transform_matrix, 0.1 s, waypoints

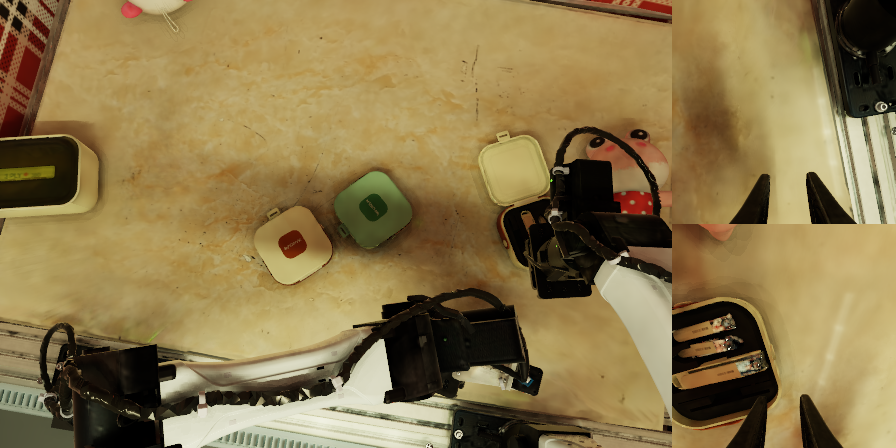R 265 -307 55, 0 -19 -98, -98 -21 4, 22. L 117 -175 93, -9 -43 -90, -99 16 2, 25. Camera 153 -4 750, 18 3 -98, 16 -99 0
right matrix: 0.210 -0.978 -0.002 0.265 -0.959 -0.205 -0.194 -0.307 0.189 0.043 -0.981 0.055; gripper: 0.022
left matrix: -0.136 -0.986 -0.092 0.117 -0.889 0.162 -0.427 -0.175 0.436 0.024 -0.899 0.093; gripper: 0.025

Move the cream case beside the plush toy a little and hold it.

right matrix: 0.178 -0.984 0.022 0.267 -0.969 -0.179 -0.167 -0.303 0.169 0.009 -0.986 0.058
left matrix: 0.004 -1.000 -0.003 0.123 -0.876 -0.002 -0.482 -0.211 0.482 0.005 -0.876 0.087; gripper: 0.026
